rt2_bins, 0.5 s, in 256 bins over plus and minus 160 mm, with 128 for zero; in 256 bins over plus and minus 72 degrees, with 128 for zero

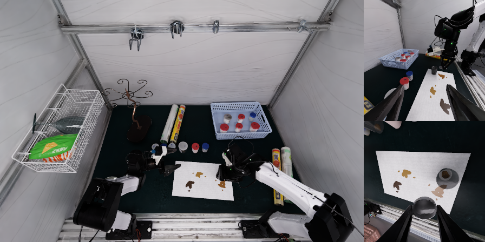R 206 -129 98, 13 31 -94, -1 -95 -31, 43. L 269 93 178, 23 -97 -1, -97 -23 0, 81. Camera -83 62 905, 62 0 -78, -1 -100 -1

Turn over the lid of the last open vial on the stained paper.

0 164 200 164 200 135 138 166 128 128 127 128 128 128 32
